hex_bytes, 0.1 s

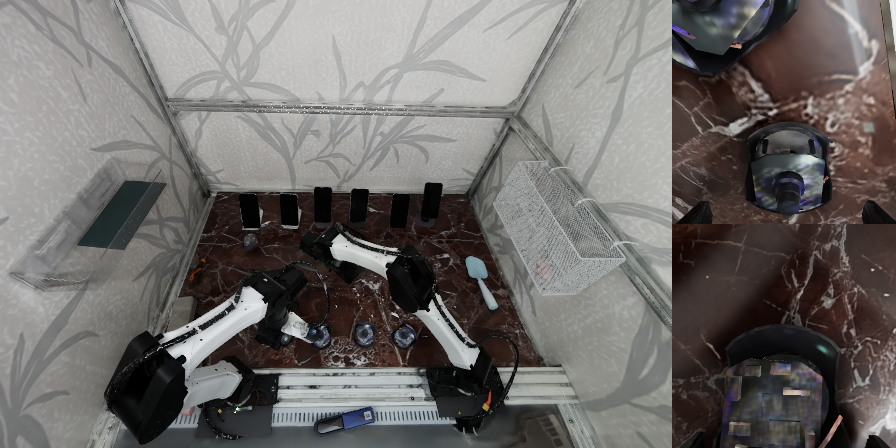R 64 830 482, 37 87 33, 66 0 -75, 84. L -133 788 256, 0 100 1, -35 1 -94, 84. Camera 854, 2 78 63, 100 -3 0

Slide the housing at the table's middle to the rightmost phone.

8008008008008008001DE8008008008008008001B6
